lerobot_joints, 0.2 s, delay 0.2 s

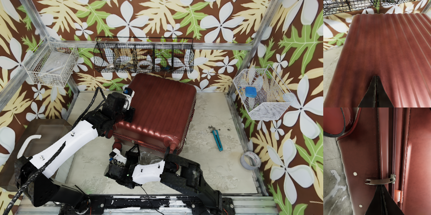R joints 76 121 73 -9 80 -30, 255 69 108, 98 -13 -17, 16 -7 98, 0. L joints -34 85 79 -32 -9 -7, 381 90 258, 72 -28 -63, -37 -93 -1, 0. Camera -110 -55 899, 62 0 -79, 0 -100 1
{"right_j1.pos": 76.0, "right_j2.pos": 121.4, "right_j3.pos": 73.0, "right_j4.pos": -9.0, "right_j5.pos": 79.6, "right_j6.pos": -30.2, "right_grip.pos": 0, "left_j1.pos": -33.7, "left_j2.pos": 85.2, "left_j3.pos": 78.5, "left_j4.pos": -31.9, "left_j5.pos": -9.0, "left_j6.pos": -7.3, "left_grip.pos": 0}

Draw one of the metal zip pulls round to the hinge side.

{"right_j1.pos": 75.5, "right_j2.pos": 133.0, "right_j3.pos": 92.5, "right_j4.pos": -16.0, "right_j5.pos": 78.0, "right_j6.pos": -31.6, "right_grip.pos": 0, "left_j1.pos": -33.7, "left_j2.pos": 85.5, "left_j3.pos": 78.4, "left_j4.pos": -32.8, "left_j5.pos": -8.8, "left_j6.pos": -7.6, "left_grip.pos": 1}
